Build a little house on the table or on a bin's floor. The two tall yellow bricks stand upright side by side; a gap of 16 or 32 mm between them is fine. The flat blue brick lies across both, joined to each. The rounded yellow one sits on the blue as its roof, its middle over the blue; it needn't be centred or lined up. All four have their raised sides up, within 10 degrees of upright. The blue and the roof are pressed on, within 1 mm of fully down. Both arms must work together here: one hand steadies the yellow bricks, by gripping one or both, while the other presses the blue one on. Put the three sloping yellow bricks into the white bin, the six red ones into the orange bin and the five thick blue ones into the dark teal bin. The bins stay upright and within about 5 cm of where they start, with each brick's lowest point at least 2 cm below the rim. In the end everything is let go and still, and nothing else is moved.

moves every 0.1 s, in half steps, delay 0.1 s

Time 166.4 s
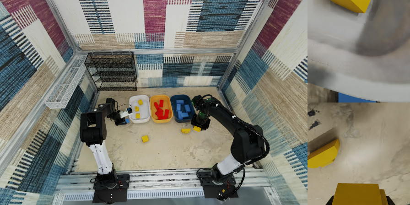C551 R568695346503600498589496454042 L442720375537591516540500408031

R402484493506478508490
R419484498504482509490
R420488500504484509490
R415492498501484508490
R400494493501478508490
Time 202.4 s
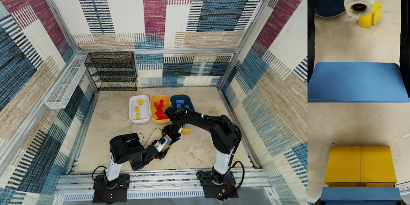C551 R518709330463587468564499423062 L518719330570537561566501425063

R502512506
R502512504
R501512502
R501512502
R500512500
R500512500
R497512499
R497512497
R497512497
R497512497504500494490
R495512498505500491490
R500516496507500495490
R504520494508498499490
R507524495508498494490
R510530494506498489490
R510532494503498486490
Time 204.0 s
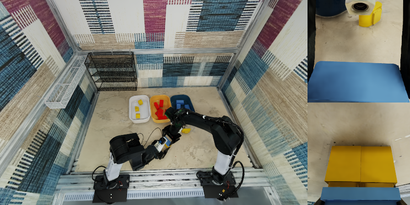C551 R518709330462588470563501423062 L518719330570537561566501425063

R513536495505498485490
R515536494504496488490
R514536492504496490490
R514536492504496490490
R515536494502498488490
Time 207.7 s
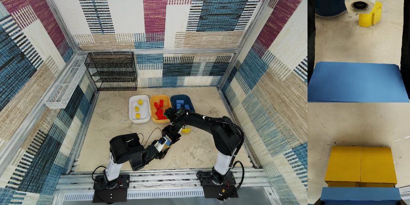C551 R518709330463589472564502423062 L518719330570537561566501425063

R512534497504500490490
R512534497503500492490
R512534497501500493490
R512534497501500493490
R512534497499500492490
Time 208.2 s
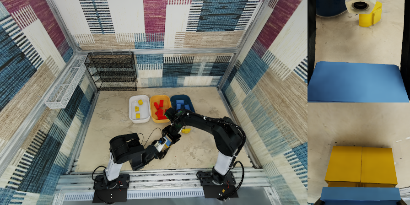C551 R518709330462589473564504423062 L518719330570537561566501425063

R510534498495500487490
R510534498491500482490
R510534498488500477490
R510534498489500472490
R510534498494500474490
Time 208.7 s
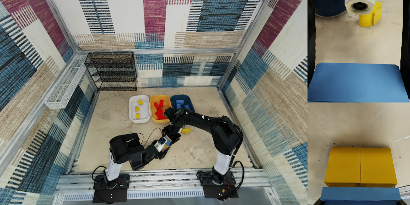C551 R518710330465589470564499423062 L518719330570537561566501425063

R509526496499500477490
R511528495502500480490
R512528497504500483490
R512528497508502493490
R512528497510502498490
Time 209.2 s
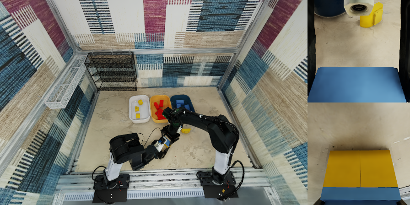C551 R518710330468590469565497424062 L518719330570537562566500425063

R513528495510502498490
R510526498507500495490
R512524497500500489490
R511520495495500487490
R511520495495500487490
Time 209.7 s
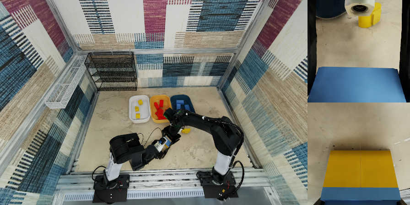C551 R518710330465590473564501423062 L518719330570537561565502424063

R512520497495498489490
R512520497498498490490
R510520498498498490490
R510520498498500490490
R512520497498500490490
R512520497498500490490
R512520497498498490490
R512520497498498490490
R512520497498500490490
R512520497498500490490
R512520497498500490490
R512520497498498490490
R508516499499500492490
R506510500500500494490
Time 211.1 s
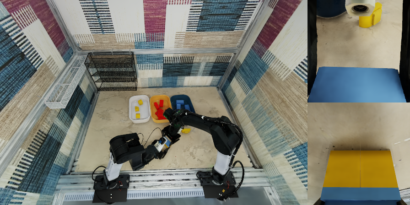C551 R518710330466590472564500423062 L518719330570537561566501425063

R504508498498500496490
R502504499499500498490
R500502500
R500500500
R500498500
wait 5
R500498500500500500516
R501498502500500500516
R500498500500500500515
R499492498 L492510497
R499486498 L487516495499500507500
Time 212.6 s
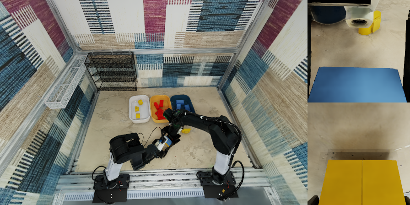C551 R518712331467590472564500423077 L519717331571534562566499425063

R499486498 L487516495499500509500
R503470503507494501500 L489516494499500507500
R507454508516490502500 L491514495499500507500
R515432515530482501500 L492512497
R516408524542476502500 L495510498
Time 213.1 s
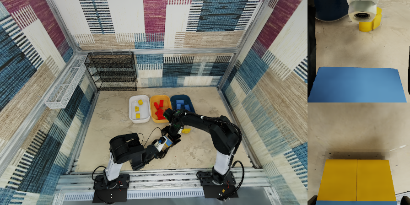C551 R520711330469591473565500424077 L518717330571535562566499425063

R520406527548472502500 L496508500
R526416526551470498500 L497506499
R534438525549470493500 L498504501
R537452526550470490500
R540468525550470490500
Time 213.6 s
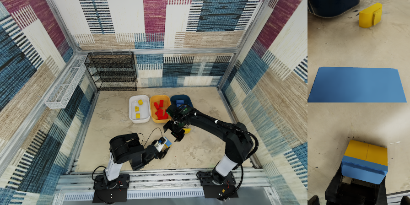C551 R523697334471596493576518437077 L518719330570537561566500425063

R544480523552470490500
R543490526554470489500
R539492532556472490500
R535492538559472491500
R534490540559474491500
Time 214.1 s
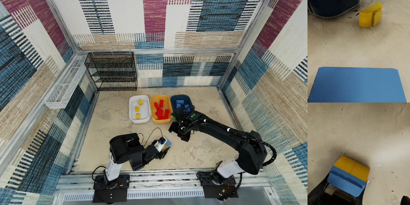C551 R533696335479597514587525457077 L518719330570537561566500425063

R533488543561474490500
R531486544563476489500
R529486540563478489505
R527484541562480488505
R525480540564482487500
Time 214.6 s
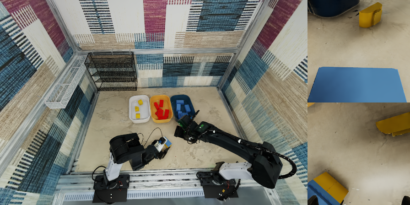C551 R542700337484591538594526478080 L518719330570537561566500425063

R521478537566484486500
R517480532566486486500
R516478528566490486500
R517482530565494484500
R518482529565498484500
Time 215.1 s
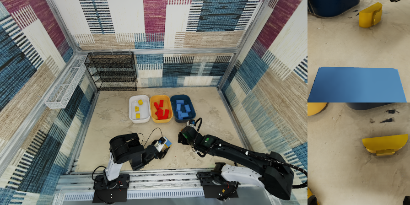C551 R549703337488578562598517497082 L518719330570537561566500425063

R520484533561502486500
R515480533556504490500
R512474534552506496500
R502468532544506502500
R501468528536506503500
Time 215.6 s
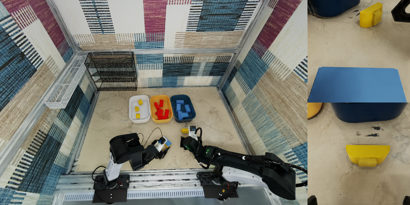C551 R554708338495561579600503504082 L518719330570537562566501425063

R499472524531506502500
R501480519529506501500
R504486516528506499500
R504486516526506500500
R501478517523504504500
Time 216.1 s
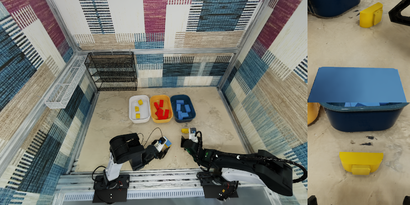C551 R556710339499551586600498503082 L518719330570537562566501425063

R496472517520504507500
R493470516517504510500
R496474512514504507500
R497480510511504506500
R499482507509504505500
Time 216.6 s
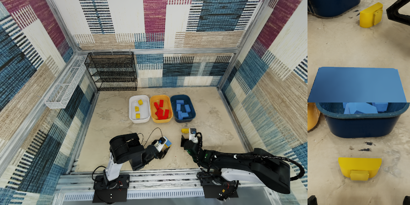C551 R556709340499546589600498502082 L518719330570537562566501425063

R498486505509502505500
R499490503506502504500
R499494503
R498496501
hold
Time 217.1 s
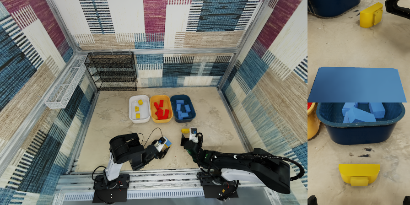C551 R556707341500542591600500500082 L518719330570537562566501425063

hold
hold
R498514512
R499526524
R499540539498498501500
R497538545
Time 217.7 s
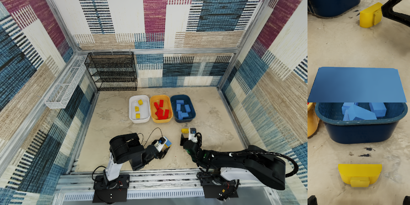C551 R556710343501543590600497500082 L518719330570537562566501425063

R488524544504494509500
R479512539506492510500
R479498528507492512500
R483498527506492510500
R485500526504494509500
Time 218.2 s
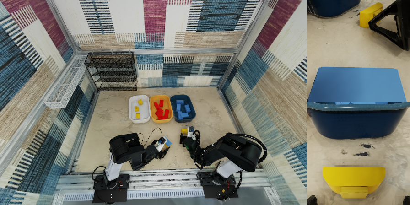C551 R557717348502544590600496500082 L518719330570537562566501425063

R490508523502496506500
R489508522502496506500
R486504523503496507500
R486502525503496507500
R486498523503496507500
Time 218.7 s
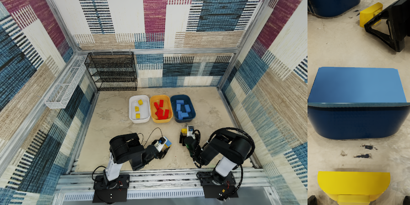C551 R557720351501544590600496501082 L518719330570537562566501425063

R486494519503496507500
R488494513503496507500
R489496511502498506500
R491498510
R493498509
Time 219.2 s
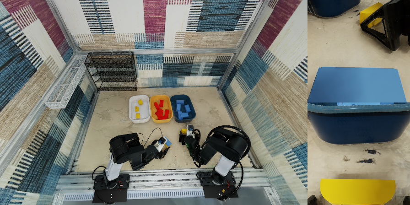C551 R556720352500543590600498501082 L518719330570537562566501425063

R493498509
R496500506
hold
R500502500500498500492
R500500500500500500492
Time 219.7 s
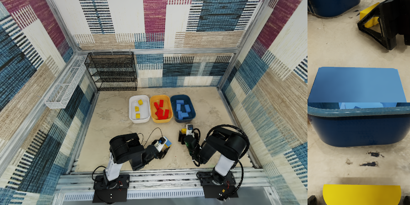C551 R555719353498543590600500502080 L518719330570537562566501425063

R500500500500500500489
R502500499500500500493
R502500499500500500490
R500502500500500500493
R500502500500500500460
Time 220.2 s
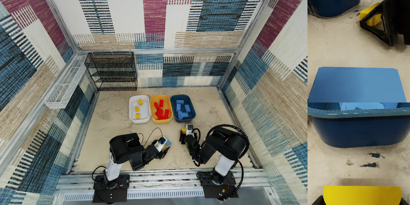C551 R555719353498543590600500502064 L518719330570537562566501425063

R503502501500500500460
R502502499499500498460
R502502499499500498460
R500502500499500498460
hold
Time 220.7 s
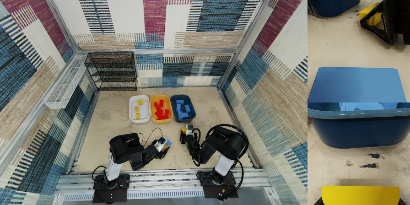C551 R555719354498542591600500502061 L518719330570537562566501425063

R500478500491498504490
R500454500484496509490
R497424497473494518490
R494416492462492522490
R489452474445490518490
R487492458432488513490
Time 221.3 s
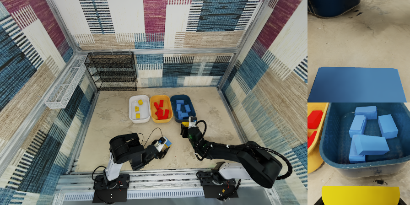C551 R554703357491542590599512504061 L518719330570537562566501425063

R478532442425490511490
R474540437424494514490
R469528441430502520490
R465518447435506520490
R465512447437510521490
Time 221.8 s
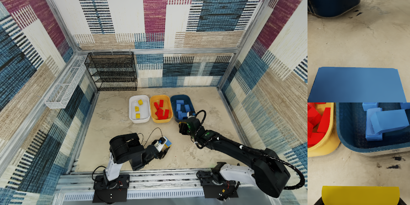C551 R548698353481569570597525502061 L518719330570537562566501425063

R466508449439512521490
R467504451441514520490
R467502451440516518490
R467500451441518515490
R466496449441520515490
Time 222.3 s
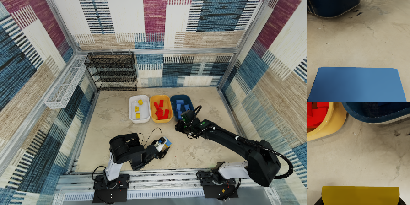C551 R540698348475587543592535483061 L518719330570537562566501425063

R468496448443520513490
R469494446442522511490
R469494446441522509490
R469492446441522509490
R469492446440524507490
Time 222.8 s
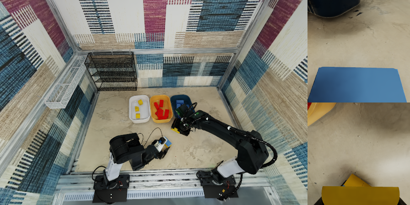C551 R533697344471594519585534461061 L518719330570537562566501425063

R471490445440524505490
R470494443441526503490
R472496442440526501490
R473508440442526500490
R474512442447524498490
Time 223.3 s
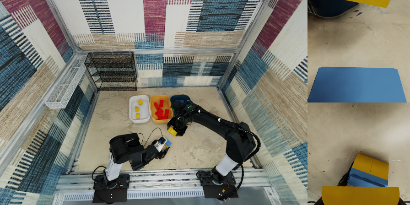C551 R526697340467594495576523440061 L518719330570537562566501425063

R478514446454520497490
R483510453462516498490
R487508462471512497490
R490506465475510497490
R491506467477508496490
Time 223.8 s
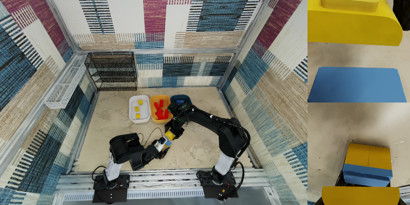C551 R522701336465592480569510429061 L518719330570537562566501425063

R492508469480508498490
R492508469480506498490
R492508471481506497490
R497506471483504496490
R500502474488502496490
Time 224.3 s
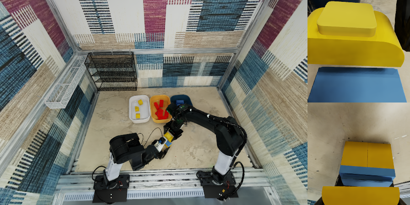C551 R520703334464590475566506425061 L518719330570537562566501425063

R503500475488500496490
R503500475490500496490
R503500475490500496490
R504500477490500496490
R505500481491500495490
